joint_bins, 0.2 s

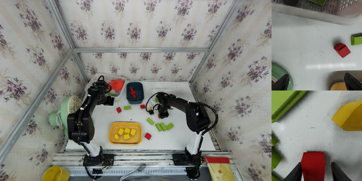R joints 21 113 76 -53 1 -74, 327 -169 22, 2 0 -100, 99 12 2, 47. L joints -3 99 83 -60 1 1, 369 287 141, 26 -1 -97, -5 -100 0, 89. Camera -123 64 889, 64 -1 -77, -1 -100 1

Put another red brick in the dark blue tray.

128 128 129 128 128 128 136 128 128 128 128 128 128 255
